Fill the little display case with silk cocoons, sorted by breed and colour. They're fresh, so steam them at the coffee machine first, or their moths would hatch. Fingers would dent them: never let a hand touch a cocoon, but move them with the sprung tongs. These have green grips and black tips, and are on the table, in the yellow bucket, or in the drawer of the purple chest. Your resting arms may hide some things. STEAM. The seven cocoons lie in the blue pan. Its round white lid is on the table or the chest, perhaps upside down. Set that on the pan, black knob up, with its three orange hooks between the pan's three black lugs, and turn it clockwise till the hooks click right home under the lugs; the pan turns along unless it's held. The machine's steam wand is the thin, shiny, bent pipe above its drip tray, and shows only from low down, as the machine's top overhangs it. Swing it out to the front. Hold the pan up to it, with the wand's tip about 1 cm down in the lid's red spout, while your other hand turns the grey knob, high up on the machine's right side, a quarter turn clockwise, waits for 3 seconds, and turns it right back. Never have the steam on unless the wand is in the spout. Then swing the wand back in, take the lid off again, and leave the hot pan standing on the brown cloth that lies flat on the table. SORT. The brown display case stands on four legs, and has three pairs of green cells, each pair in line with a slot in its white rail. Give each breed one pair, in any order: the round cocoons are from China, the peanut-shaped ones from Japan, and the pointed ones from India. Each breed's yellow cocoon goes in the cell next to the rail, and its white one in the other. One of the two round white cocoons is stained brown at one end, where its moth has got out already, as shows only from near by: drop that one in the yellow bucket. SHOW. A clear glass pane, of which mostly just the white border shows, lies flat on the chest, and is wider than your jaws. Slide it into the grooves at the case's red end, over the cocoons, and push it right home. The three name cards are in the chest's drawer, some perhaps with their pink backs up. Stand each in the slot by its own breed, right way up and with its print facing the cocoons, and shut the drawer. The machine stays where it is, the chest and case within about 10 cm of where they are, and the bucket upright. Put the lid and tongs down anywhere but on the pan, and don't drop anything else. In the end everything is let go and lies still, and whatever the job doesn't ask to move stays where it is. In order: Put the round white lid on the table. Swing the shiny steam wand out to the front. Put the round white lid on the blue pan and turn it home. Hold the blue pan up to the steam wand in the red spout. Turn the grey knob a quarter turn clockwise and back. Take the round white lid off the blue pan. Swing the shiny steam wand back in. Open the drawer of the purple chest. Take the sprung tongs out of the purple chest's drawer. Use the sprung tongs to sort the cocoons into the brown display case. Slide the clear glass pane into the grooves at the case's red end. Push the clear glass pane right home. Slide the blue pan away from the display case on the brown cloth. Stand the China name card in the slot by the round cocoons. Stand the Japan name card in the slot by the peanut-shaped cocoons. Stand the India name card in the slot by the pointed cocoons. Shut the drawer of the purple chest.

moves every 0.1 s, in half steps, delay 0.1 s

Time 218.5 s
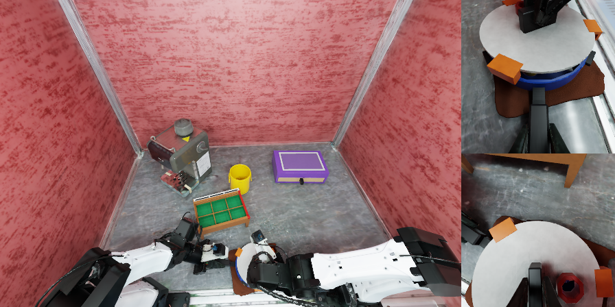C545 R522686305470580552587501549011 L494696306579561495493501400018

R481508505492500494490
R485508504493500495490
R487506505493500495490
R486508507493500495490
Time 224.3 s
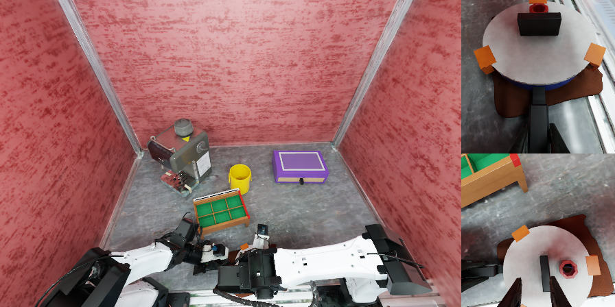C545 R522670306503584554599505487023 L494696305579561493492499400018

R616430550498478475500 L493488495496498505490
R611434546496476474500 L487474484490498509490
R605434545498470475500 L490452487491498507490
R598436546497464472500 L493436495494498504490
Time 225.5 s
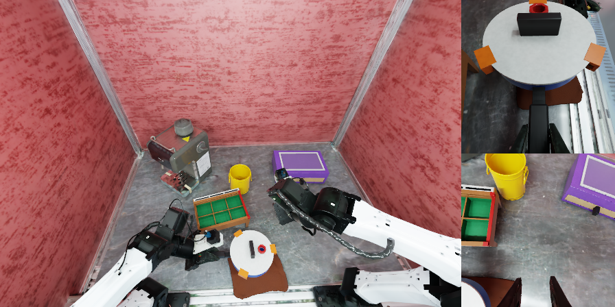C545 R543646340491576564590479538023 L489670307577564507513496401018

R443466547520408478500 L439442556506442501490
R436468547523410477500 L433450554508442501490
R426474545525414478500 L429456550509444499490
R418470543526418481500 L425458548511444500490
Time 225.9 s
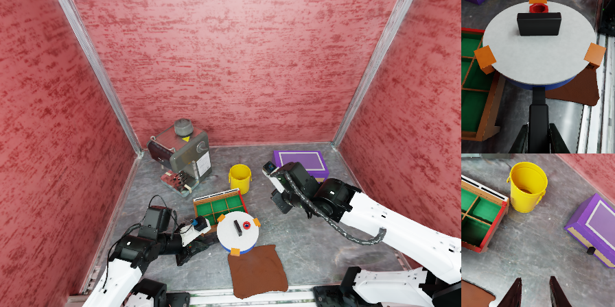C545 R539645350479573565568463563023 L478666314571565529542494410018

R410468537529424484500 L421462542513446501490
R405468533530430485500 L419464537514448502490
R402474525532434487500 L415466531514450502490
R402476521532436487500 L415466526516454503490
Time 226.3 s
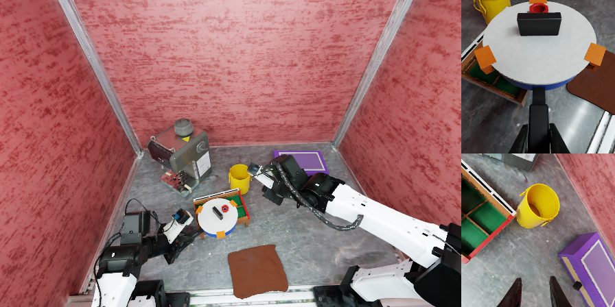C545 R530646358470569566543449574023 L464665318557565550569494428018

R399478518532436487500 L418466519518460503490
R394476513530434487500 L423462513522468505490
R393474511529434488500 L419464511523470508490
R393476511529434488500 L414466513524470510490
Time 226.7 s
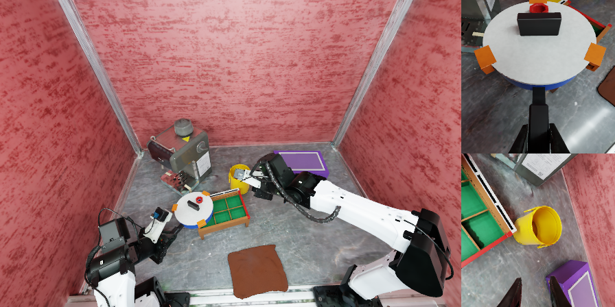C545 R520649363462566565519437575023 L449665320539565565587496452018

R396478510529436488500 L412476517520470509490
R397480508529438488500 L411484519517470507490
R397482506528444490500 L408488526518474510490
R399484507525448491500 L403492532520476515490
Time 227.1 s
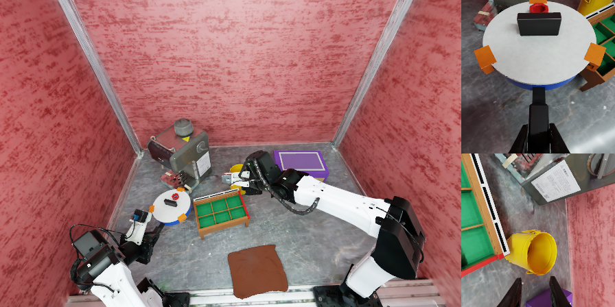C545 R509651369455563563497428569023 L434666320523565572596497473018

R400486505522454494500 L406498540521482518490
R402486506521460496500 L412506543520484515490
R405490503519464497500 L419508546518488514490
R406492501519468497500 L421506547518488514490
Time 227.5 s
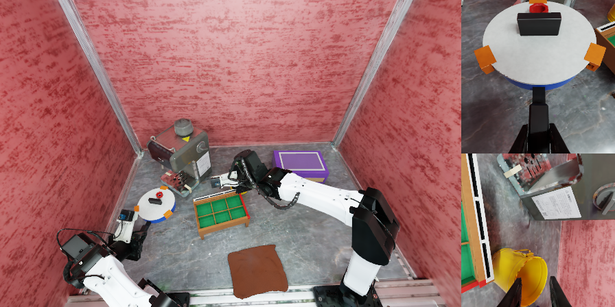C545 R498654373450561562483423562023 L422671324514564575598499482018

R408494502518470499500 L424506550517490516490
R409496504518472499500 L424508550515492515490
R411496505518472499500 L426510551515492515490
R411496505516474498500 L424514550513492514490
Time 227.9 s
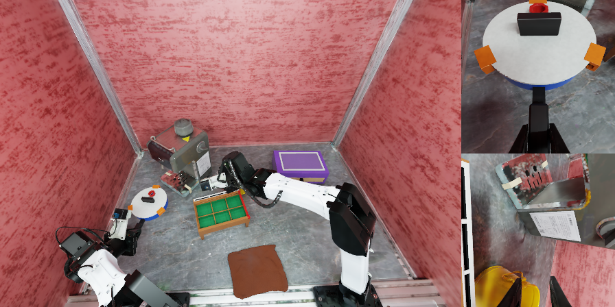C545 R487658377447558562476420555023 L413677330512563577599498487018

R413498504515476500500 L439512552512492514490
R418502504513478501500 L450508555510490513490
R429510504510480502500 L469502556510492513490
R435516505506482502500 L480498557508494512490
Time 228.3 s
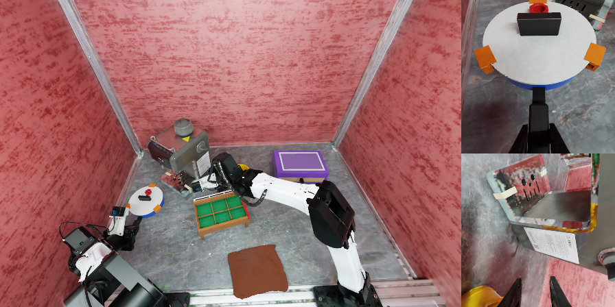C545 R479663381446556562472418550023 L410683336511563577599497488018

R441520505504484502500 L484494552508494512490
R443522506504486502500 L486490548508494512490
R446520505503486503500 L483488545510492513490
R447518506503486503500 L483486545510492513490
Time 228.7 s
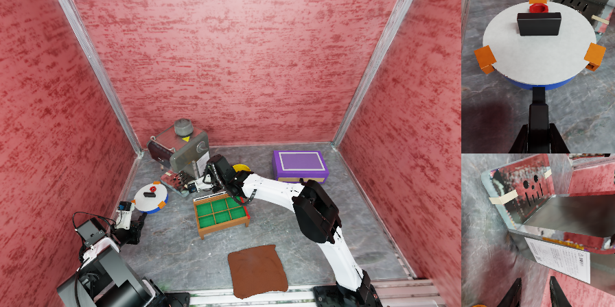C545 R474670385446557562471418549023 L412685341512564576599496487018

R456504496503486503500 L484486541510494511490
R465490491503486503500 L487484540509498510490
R471480486502486505500 L484482532510498511490
R471476486502486505500 L480478526510496513490
